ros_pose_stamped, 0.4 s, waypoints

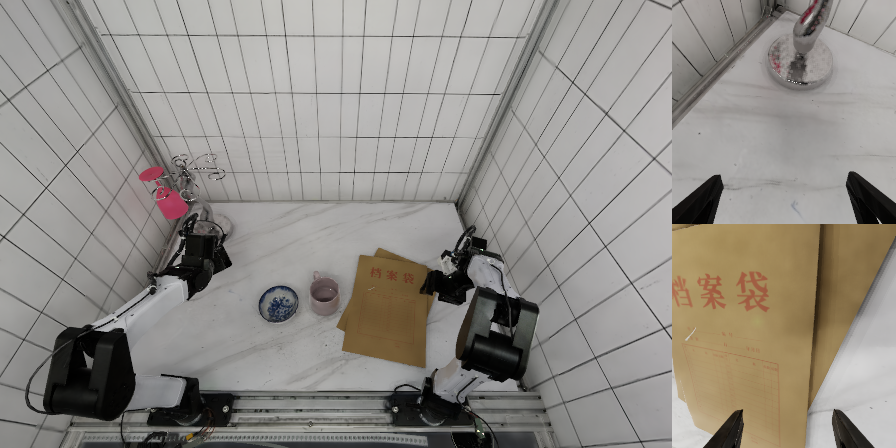R 288 -351 81, 18 31 -93, -18 -92 -34, 60. L 365 332 138, 64 33 -69, 51 -86 6, 92. Camera -126 -59 899, 64 0 -77, 0 -100 0
right_pose: {position: {x: 0.2880, y: -0.3505, z: 0.0810}, orientation: {x: -0.977, y: 0.106, z: -0.073, w: 0.169}}
right_gripper: {position: 0.0601}
left_pose: {position: {x: 0.3648, y: 0.3316, z: 0.1377}, orientation: {x: -0.884, y: -0.253, z: -0.386, w: 0.076}}
left_gripper: {position: 0.0923}

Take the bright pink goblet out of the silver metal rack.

right_pose: {position: {x: 0.2879, y: -0.3504, z: 0.0810}, orientation: {x: -0.977, y: 0.105, z: -0.072, w: 0.168}}
right_gripper: {position: 0.0602}
left_pose: {position: {x: 0.4179, y: 0.4528, z: 0.1597}, orientation: {x: -0.786, y: -0.090, z: -0.610, w: 0.049}}
left_gripper: {position: 0.0928}
